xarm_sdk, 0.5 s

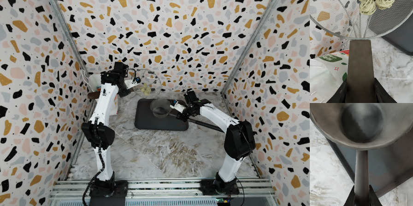R 394 -106 138, 28 39 -88, 81 -58 0, 18. L 486 240 296, 55 1 -84, -74 -47 -49, 37. Camera -122 70 901, 64 -2 -77, -2 -100 2
right.set_servo_cartesian([394.5, -106.2, 138.3, -179.8, -28.6, 54.3])
right.set_gripper_position(169)
left.set_servo_cartesian([485.9, 240.5, 296.4, -149.6, -14.2, -65.7])
left.set_gripper_position(335)

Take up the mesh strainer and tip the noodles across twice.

right.set_servo_cartesian([402.1, -112.9, 140.5, -183.5, -27.9, 53.6])
right.set_gripper_position(0)
left.set_servo_cartesian([493.7, 215.9, 299.4, -150.4, -19.8, -68.8])
left.set_gripper_position(0)
